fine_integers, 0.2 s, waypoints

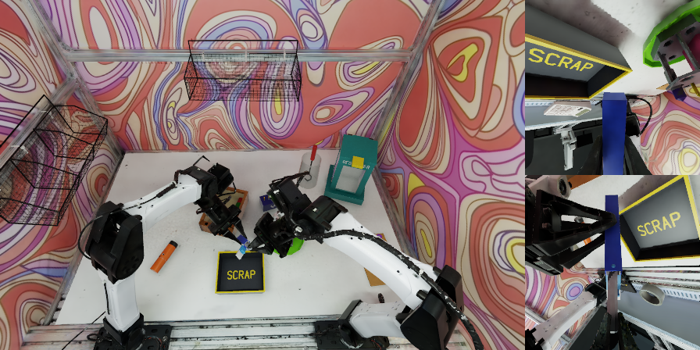R 175 -33 221, -2 67 -74, -53 -63 -56, 8. L 239 5 141, -40 -57 -72, 64 -74 23, 16. Camera -124 -49 874, 64 -2 -77, -3 -100 0
17540,-3254,22104,-23288,6615,2782,849,23864,493,14070,24342,7851,-8246,1643

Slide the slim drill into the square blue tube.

18218,-2980,20974,-23382,6539,2707,0,23497,63,14623,24057,7895,-8620,0
